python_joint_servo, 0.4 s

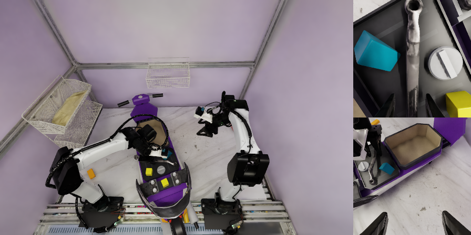R joints -3 94 97 -85 -46 -78, 308 -193 267, 13 71 -69, 98 -19 -1, 71. L joints -44 90 70 -59 15 53, 198 48 123, -4 -33 -94, -99 14 -1, 35. Camera -142 -89 869, 65 2 -76, 2 -100 -1
right.servo_j([-0.057, 1.632, 1.695, -1.482, -0.800, -1.360])
right.gripper.move(0.071)
left.servo_j([-0.761, 1.579, 1.229, -1.027, 0.267, 0.924])
left.gripper.move(0.035)

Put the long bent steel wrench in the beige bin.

right.gripper.move(0.070)
left.servo_j([-0.761, 1.576, 1.204, -1.021, 0.267, 0.924])
left.gripper.move(0.032)
